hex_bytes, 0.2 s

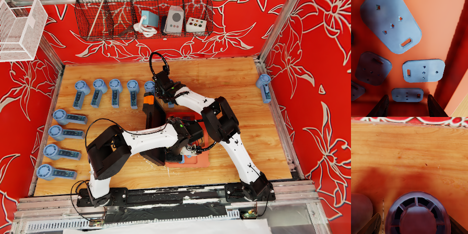R -43 851 625, -9 71 70, 99 -1 13, 78. L -18 860 265, -13 99 1, 1 1 -100, 52. Camera 888, 0 88 47, 100 0 0

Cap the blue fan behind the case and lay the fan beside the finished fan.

7FF8017FA80080080032B8017FC80180080080075B
